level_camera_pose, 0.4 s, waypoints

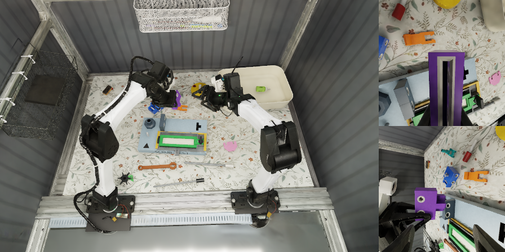R 23 768 587, -79 48 39, 52 85 1, 73. L -94 787 570, 37 90 21, 91 -31 -27, 22. Camera 959, -2 86 50, 100 3 0
R506692397421548539552585501073 L476697392537590521591469473022

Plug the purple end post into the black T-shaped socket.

R540699376459580543589546499074 L503711381504597526600498495000
